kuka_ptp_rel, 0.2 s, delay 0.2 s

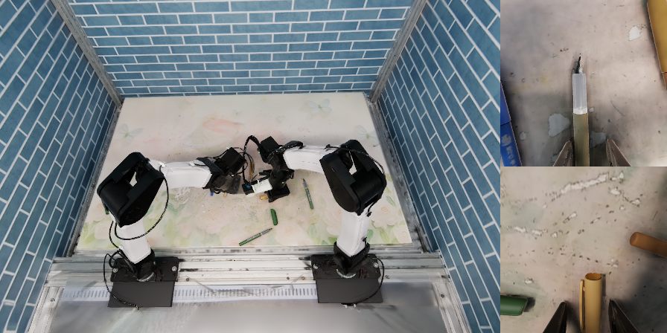R joints 35 106 62 -42 -13 -71, 248 -88 17, -8 23 -97, 96 28 -1, 34. L joints -45 106 58 -22 -11 -30, 294 56 17, 38 -10 -92, -25 -97 1, 28. Camera -182 -33 898, 53 1 -85, -1 -100 -2

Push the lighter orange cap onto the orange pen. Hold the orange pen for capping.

R: PTP_REL {A1 0.08, A2 0.02, A3 -0.04, A4 0.04, A5 0.02, A6 0.04}
R: GRIP(33.1)
L: PTP_REL {A1 0.12, A2 0.02, A3 0.22, A4 -0.43, A5 0.04, A6 -0.11}
L: GRIP(26.6)
